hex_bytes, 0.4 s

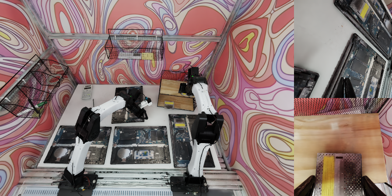R 285 651 597, 13 85 51, 97 -1 -24, 78. L 0 759 452, 65 74 -16, 43 -53 -73, 0. Camera 846, 0 77 64, 100 -1 0

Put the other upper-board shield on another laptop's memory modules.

6356FA6918497F0797482800800800800800800FFF
